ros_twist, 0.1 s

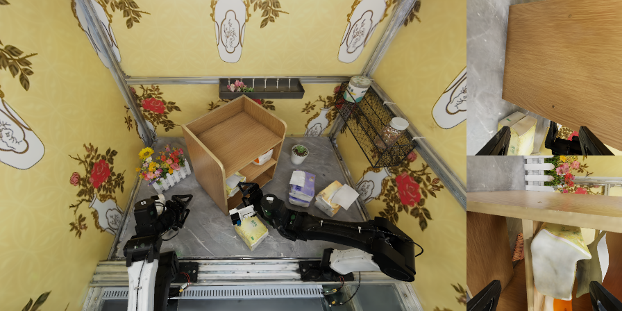R 254 21 198, 74 60 -30, 21 21 95, 88. L 199 234 205, 73 -49 -47, 40 -25 88, 68. Camera -128 58 902, 63 0 -77, -1 -100 -1

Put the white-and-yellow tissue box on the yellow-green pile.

right_twist: {linear: {x: 0.061, y: 0.051, z: -0.015}, angular: {x: -0.09, y: 0.05, z: 0.00}}
right_gripper: {position: 0.089}
left_twist: {linear: {x: 0.000, y: 0.000, z: 0.000}, angular: {x: 0.00, y: 0.00, z: 0.00}}
left_gripper: {position: 0.068}
